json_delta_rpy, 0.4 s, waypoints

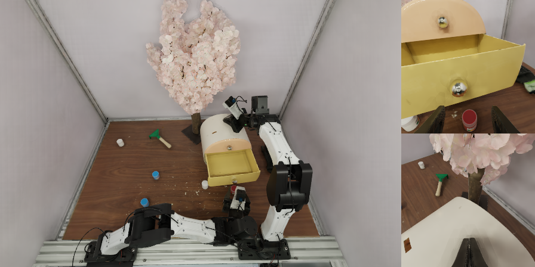R 481 -181 265, 54 67 -51, 79 -62 3, 0. L 197 -210 130, 98 -18 -12, -19 -98 -5, 56. Camera -121 -76 890, 64 2 -77, -1 -100 -3

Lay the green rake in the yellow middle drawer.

{"right": {"position": {"x": -1.8, "y": -0.9, "z": -12.8}, "rotation": {"roll": -0.5, "pitch": 2.6, "yaw": -0.5}}, "left": {"position": {"x": -20.9, "y": 61.8, "z": 9.1}, "rotation": {"roll": -1.3, "pitch": 2.8, "yaw": -1.5}}}
